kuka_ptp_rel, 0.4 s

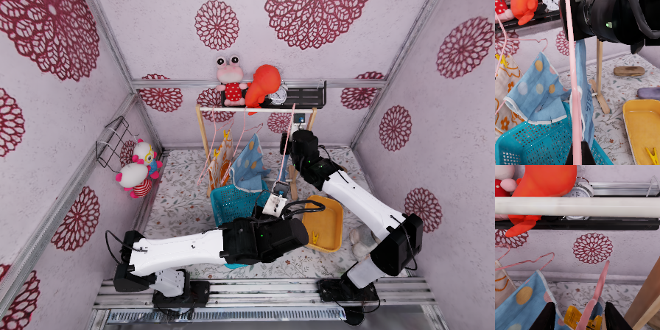R joints 32 92 88 -11 29 9, 454 -101 382, 97 6 -22, 5 -100 -2, 42. L joints -83 84 87 -49 -61 -34, 184 -19 362, 91 -24 -33, -30 -95 -12, 3. Camera -129 63 896, 64 0 -76, -1 -100 0

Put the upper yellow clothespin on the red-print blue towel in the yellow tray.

R: PTP_REL {A1 0.04, A2 0.00, A3 0.46, A4 -0.67, A5 0.21, A6 0.08}
R: GRIP(29.1)
L: PTP_REL {A1 0.00, A2 0.00, A3 0.00, A4 0.01, A5 -0.05, A6 0.00}
L: GRIP(0.0)
